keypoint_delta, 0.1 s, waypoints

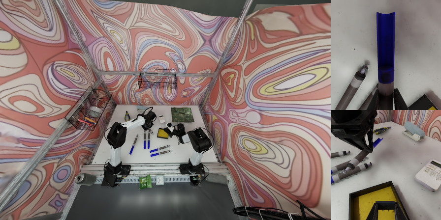R 22 838 467, -84 32 44, 47 2 88, 24. L -157 853 497, -9 96 26, 77 -9 63, 18. Camera 921, 2 75 66, 100 -3 0

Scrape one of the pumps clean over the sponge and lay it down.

R483502509510497519487497478 L554510520470493509511495523
